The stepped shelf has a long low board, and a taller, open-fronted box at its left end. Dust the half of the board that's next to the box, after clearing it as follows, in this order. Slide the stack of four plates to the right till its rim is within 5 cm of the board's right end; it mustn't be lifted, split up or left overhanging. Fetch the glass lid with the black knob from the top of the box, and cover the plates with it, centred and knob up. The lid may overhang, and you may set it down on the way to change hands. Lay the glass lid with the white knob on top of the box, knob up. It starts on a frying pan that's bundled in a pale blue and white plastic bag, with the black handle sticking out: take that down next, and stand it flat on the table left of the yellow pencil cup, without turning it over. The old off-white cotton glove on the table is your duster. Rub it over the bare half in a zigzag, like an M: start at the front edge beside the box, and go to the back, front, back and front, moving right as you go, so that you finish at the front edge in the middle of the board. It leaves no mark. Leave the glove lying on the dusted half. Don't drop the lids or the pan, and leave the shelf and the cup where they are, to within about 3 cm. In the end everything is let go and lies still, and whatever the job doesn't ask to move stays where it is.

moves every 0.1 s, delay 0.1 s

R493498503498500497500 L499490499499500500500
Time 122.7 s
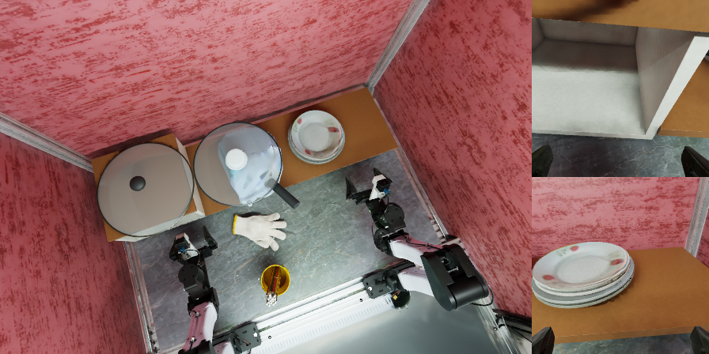C575 R582730314471510595596504528098 L431741265469536588593493536099

R486496506496501493500 L498480497498500499500
R479492510495502490500 L497464496497500499500
R477489511495502488500 L494452497497500499500
R483496510494503488500 L495459496496500498500
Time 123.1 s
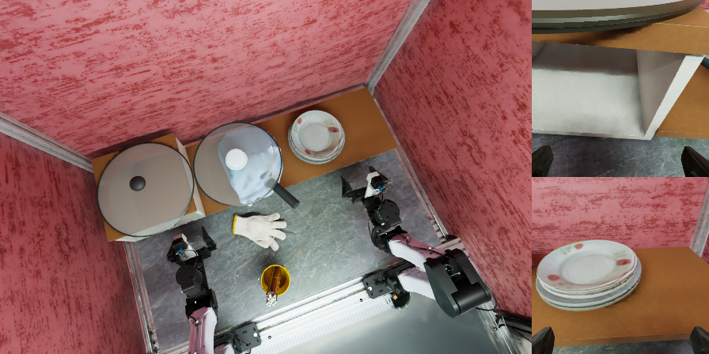C575 R575727316471515594595500530098 L430731264468535588593493537099

R487502509492504487500 L498469493492501497500
R486503508491504486500 L499476490489502496500
R485499509492503487500 L499473491489502496500
R484495509493503487500 L496465495490501497500
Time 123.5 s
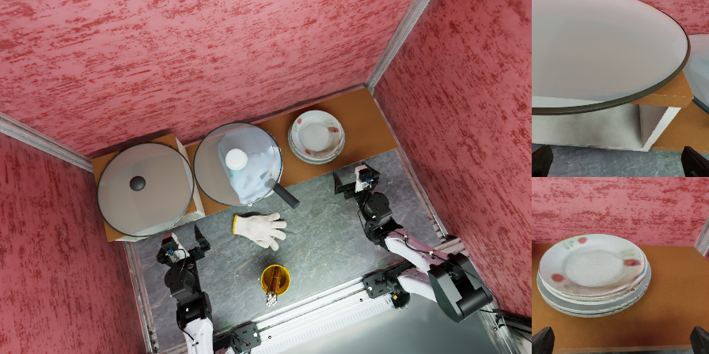C575 R569727319474525593595492529098 L428719263468540586592493538099

R484496509492503487500 L495464498490501497500
R484498508492503487500 L493468499490501497500
R481502509491502486500 L489472504490500497500
R479506510489502484500 L485477510488500496500
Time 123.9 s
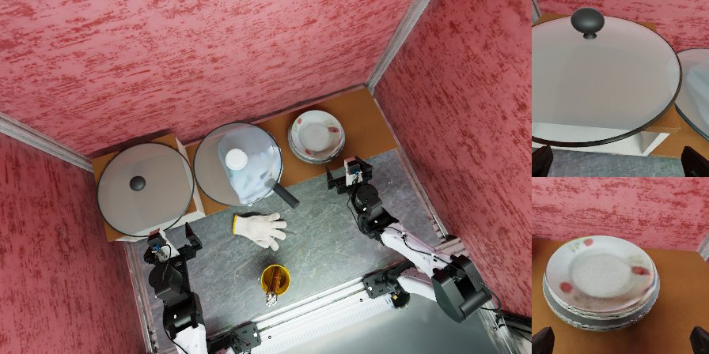C575 R562723323477532592594485529098 L425704264467544584592494539099

R485509506490501486500 L489490508490500496500
R483508507490501486500 L487493511491500497500
R482510507489501484500 L485494514491499498500
R474510511488500483500 L478490524492499499500
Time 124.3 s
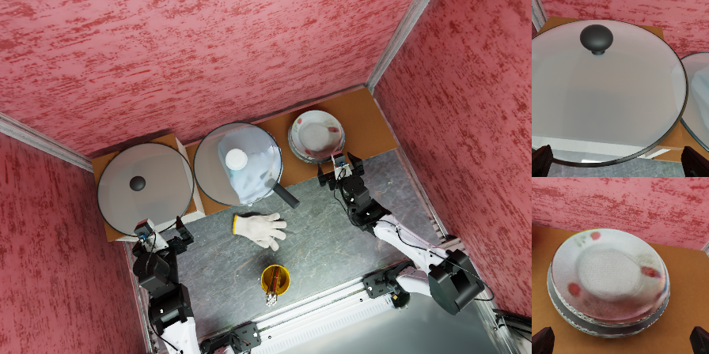C575 R555724326481543588592477531098 L420700269468552579591494541099

R472511510488499483500 L474488528493498499500
R475515509487498483500 L474492526493497500500
R478519507487498483500 L475494525493497500500
R486517503490499486500 L482497516494497500500
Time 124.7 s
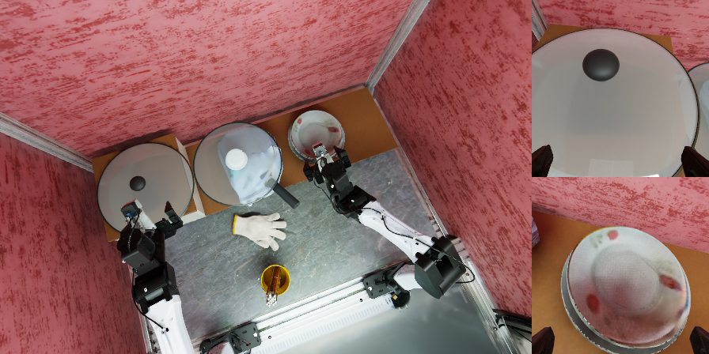C575 R544725331485554583588469537098 L413696280467557576590495543099

R489516501491499488500 L483497513494497500500
R490514501492499489500 L484497510495497500500
R488511504493499490500 L483495512496498500500
R488509503494499491500 L485498510496498500500
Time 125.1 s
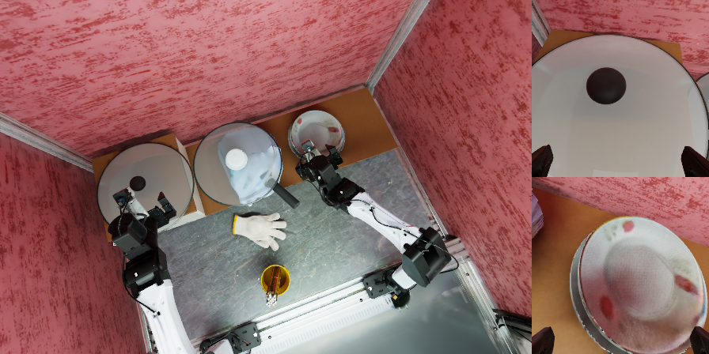C575 R539729333488562578584465541098 L408695286466560573590496544099

R494508500495499493500 L489500505496498500500
R496507500496499494500 L491500504497499501500
R496506500497499494500 L491500504497499501500
R494505502497499495500 L490498506
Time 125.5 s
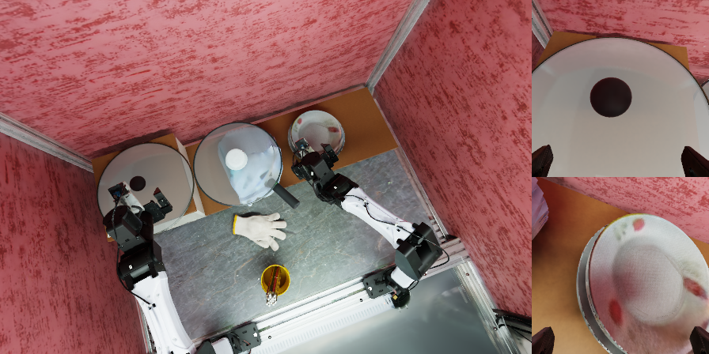C575 R537730333490566575582463543098 L406695288466562571589497545099

R493505502497499495500 L489498507
R493506501497499495500 L490499506498498501500
R492506501497499495500 L490499506498498501500
R494505500498499496500 L492499504
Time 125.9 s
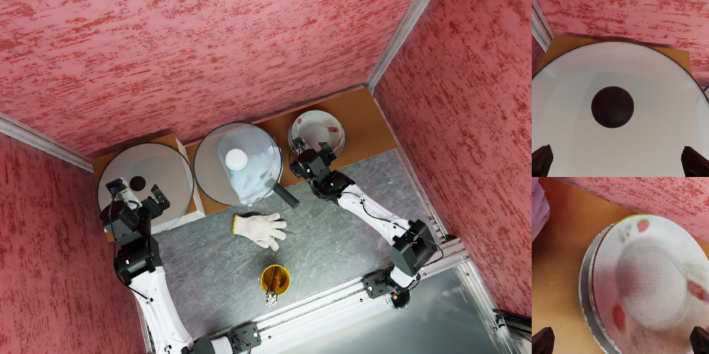C575 R536731334491568573581462545098 L404695290465562570589498546099

R496504499499499496500 L494499502
R499503498499499497500 L495500500
R498502499 L496499500
R498502499 L495499500
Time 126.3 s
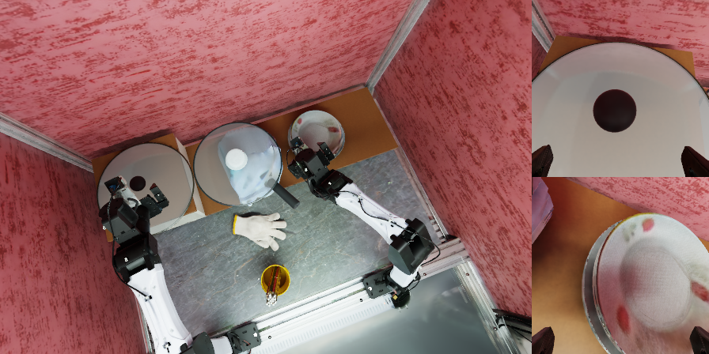C575 R535732334492569572581462545098 L404695290465563569589498546099

R498502500 L495498501
R498501500 L496499501
L497500500
L498501499
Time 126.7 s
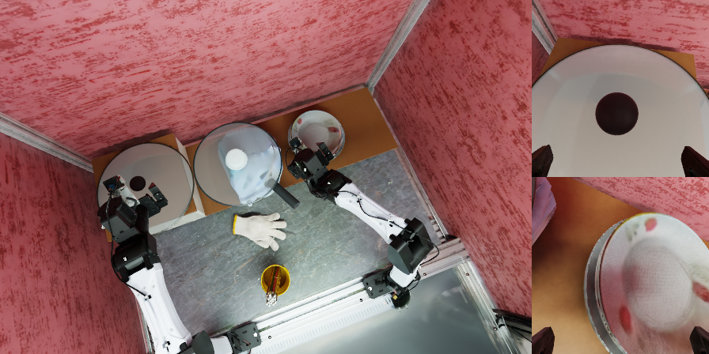C575 R534732334492569572580461546098 L403694291464563569588498547099

hold
hold
hold
hold
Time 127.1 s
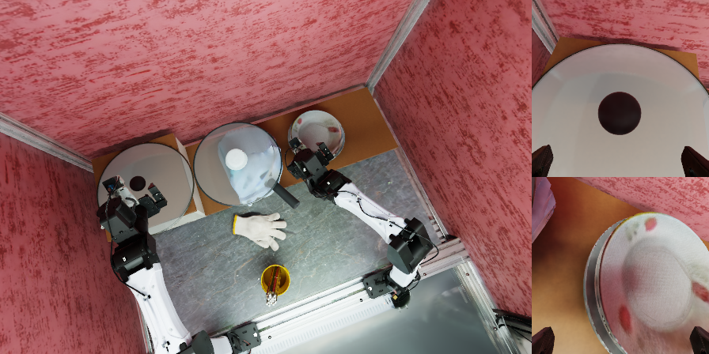C575 R535732334493569572579460546098 L402694290464563569588499547099

hold
R498506506
R497511512
R495519521
R495522525
R496515522
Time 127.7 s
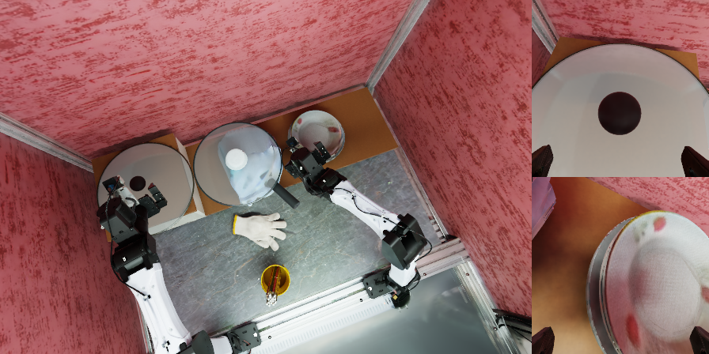C575 R532738337494570571578459547098 L402694290464563569588499547099

R498510521502500503500
R497505519502500504500
R495503517503499504500
R496505515502499504500
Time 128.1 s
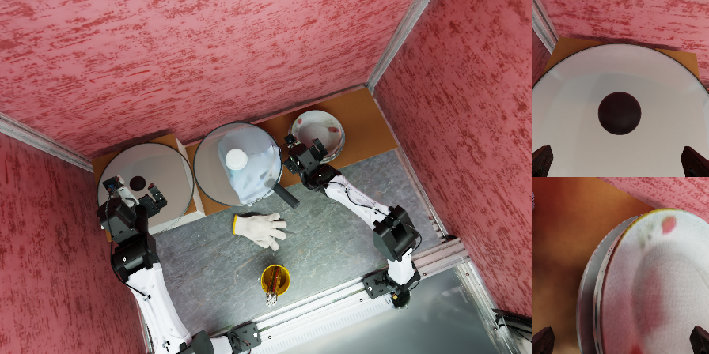C575 R532742342495569572579459546098 L402694290464563569588499547099

R497506513501499503500
R497505513501499503500
R497503513501499503500
R498503511501499503500
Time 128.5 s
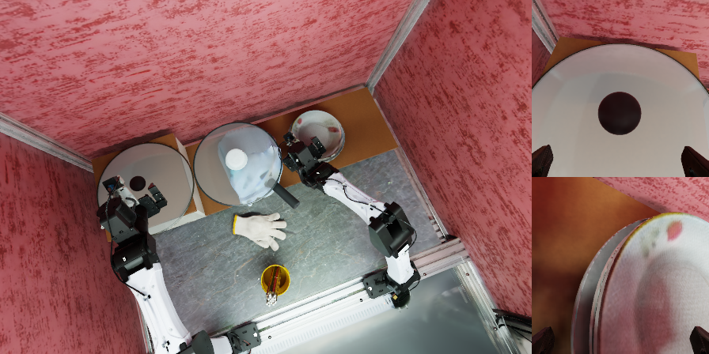C575 R532745345495569572578458546098 L402694290464563569588499547099

R498504511501499503500
R498505511501499503500
R498503509500499503500
R499501508500499503500
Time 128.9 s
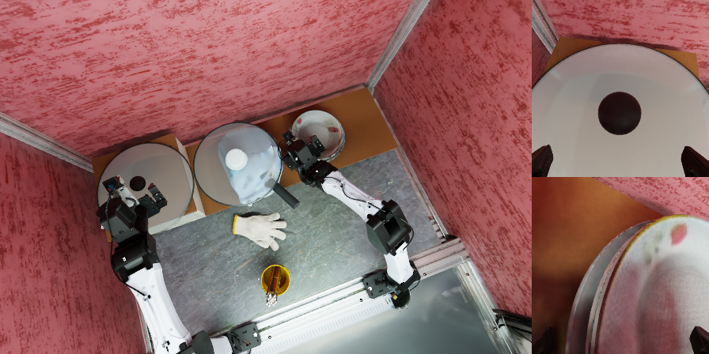C575 R531746347495569572578458546098 L402694290464563569588499547099

R499499506500499503500
R500500504
R500501503
R500501503
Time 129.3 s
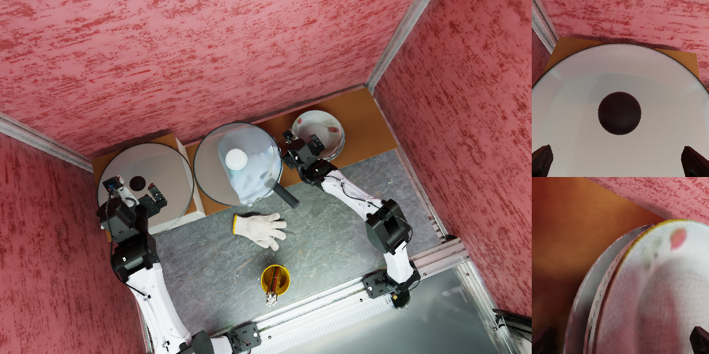C575 R531746347494569572578459546098 L402694290464563569588499547099

R500501503
R500500503
hold
hold
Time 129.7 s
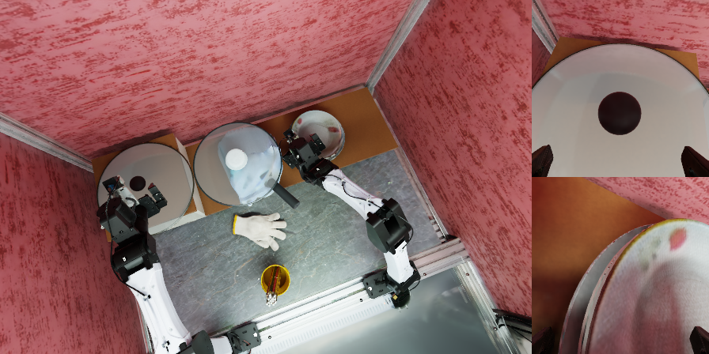C575 R532746348493569572579460547098 L402694290464563569588499547099

hold
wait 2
R503500502
R506501504501501500500
R510501508500504500500
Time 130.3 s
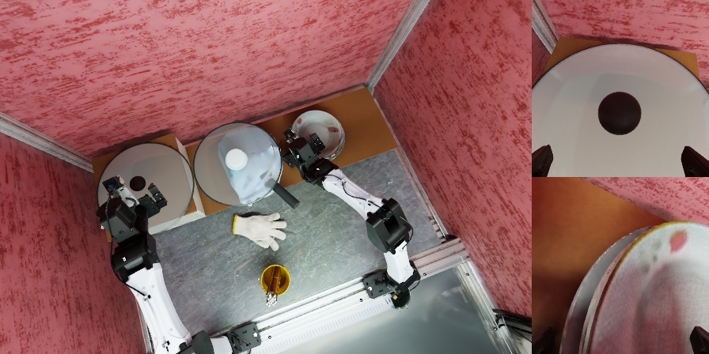C575 R532746349492569572579460547098 L402694290464563569588499547099

R513502511500506500500
R514502513500509500500
R516502512499511499500
R518501513499515499500
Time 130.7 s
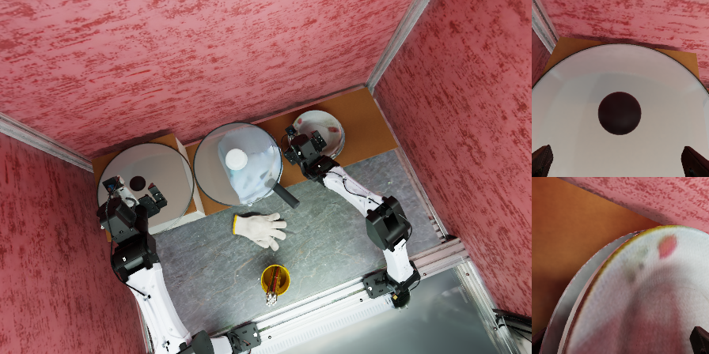C575 R533746352493569572581461544098 L402694290464563569588499547099

R522500515500518499500
R526500516500520498500
R530499516501520498500
R534499515501519497500
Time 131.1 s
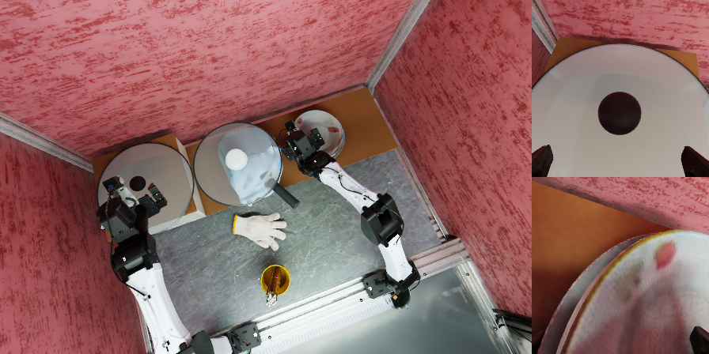C575 R532747355499570571585463538098 L402694290464563569588499547099

R539498515502518496500
R547498516502516496500
R554498518503514495500
R563498519503513494500
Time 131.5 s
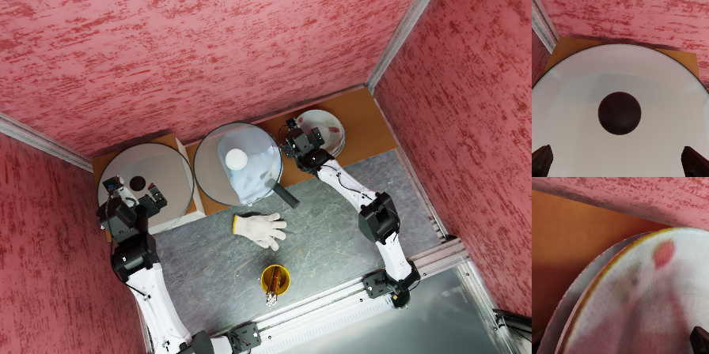C575 R533747357500571571588466534099 L402694290464563569588499547099

R569497520502512493500
R575497518501512492500
R577497516500511492500
R577498514499511491500
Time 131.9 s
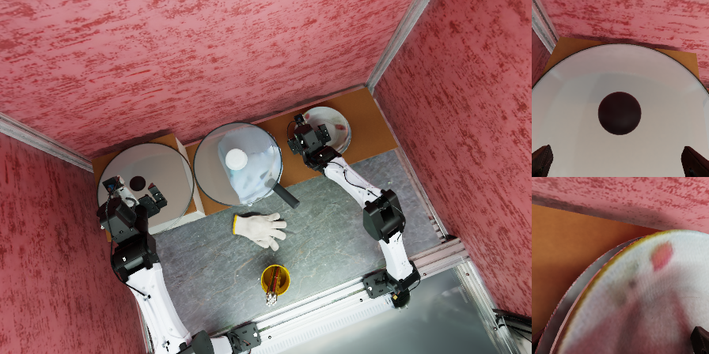C575 R542748362501568573589467530099 L402694290464563569588499547099

R574497513499510491500
R562497508498509491500
R558497505498508491500
R556497504498508491500
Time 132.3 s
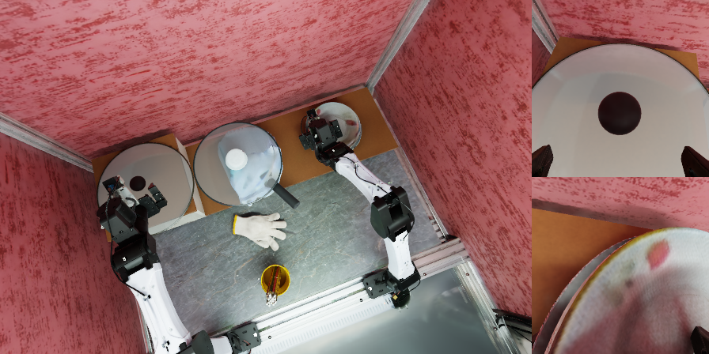C575 R551748366502568573590467529099 L402694290464563569588499547099

R555497503498508491500
R555497503498509491500
R555497503498509491500
R555497502499510492500
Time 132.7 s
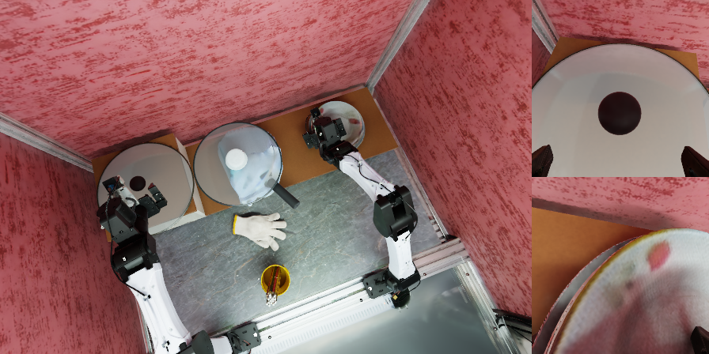C575 R554748367501568573589467530099 L402694290464563569588499547099

R554497502499510492500
R553497501499510492500
R553497502498510492500
R552497501498510491500
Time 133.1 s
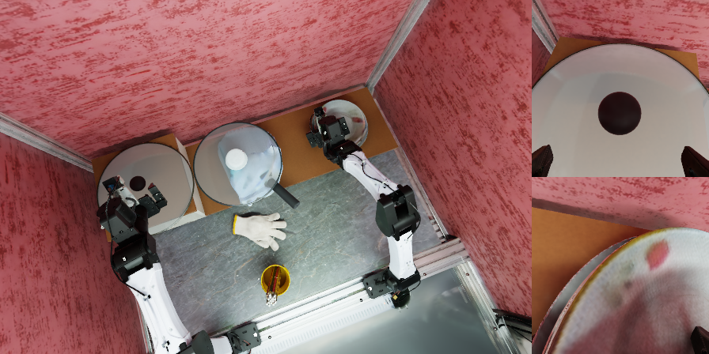C575 R557748368500568573589467531100 L402694290464563569588499547099

R549497500498510492500
R547497499498510492500
R544497498498510492500
R543497498498511492500
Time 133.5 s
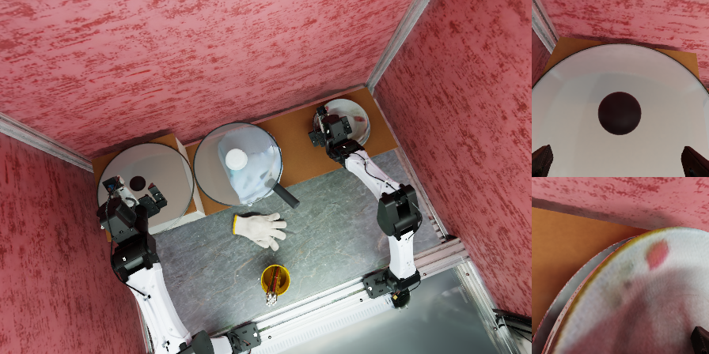C575 R559748368500568573589467531100 L402694290464563569588499547099

R543497498498511492500
R543497498498511492500
R541497498499510492500
R534498498499509492500
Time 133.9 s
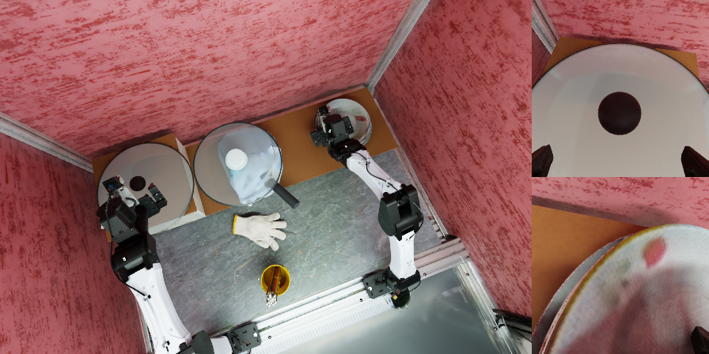C575 R563747368503569572590466529100 L402694290464563569588499547099

R526498498500507493500
R517498498500506494500
R510498497500504495500
R506499498500503496500
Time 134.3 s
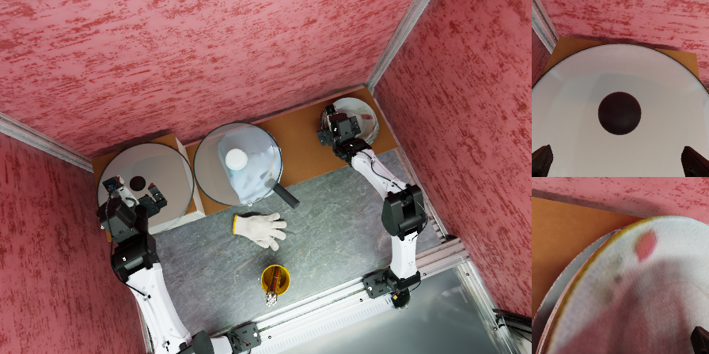C575 R568747368509569572589463525100 L402694290464563569588499547099

R504499499500502498500
hold
hold
hold
